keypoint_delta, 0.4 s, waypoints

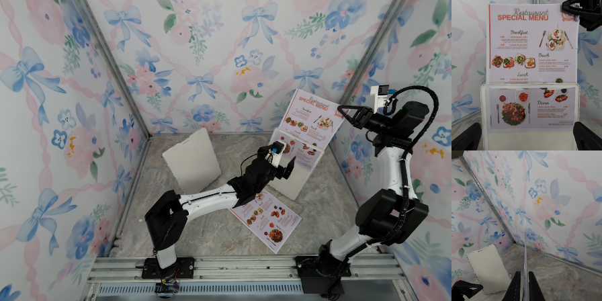R 420 439 555, -75 -2 66, 59 42 69, 8. L 207 565 450, 65 2 76, 76 0 -65, 92. Camera 885, -1 77 64, 100 2 0

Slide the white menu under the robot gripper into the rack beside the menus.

R489500492504502503494493493 L500500500503500497496500503
